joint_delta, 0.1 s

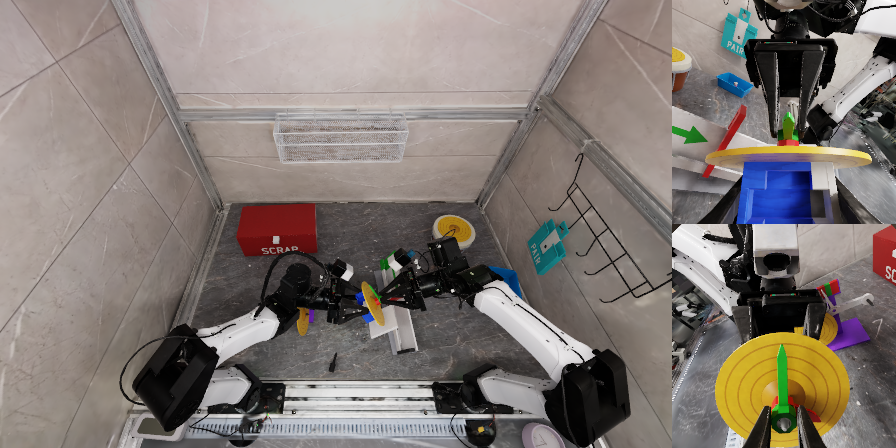R joints 23 70 53 -37 -64 -24, 193 -63 238, -11 93 -36, 90 -6 -43, 20. L joints -36 75 30 32 57 -14, 185 -5 220, -6 -99 -11, -90 1 43, 56. Camera -116 60 901, 64 0 -77, 0 -100 0

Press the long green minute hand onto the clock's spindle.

R501499499501500501521 L499497502500502503460
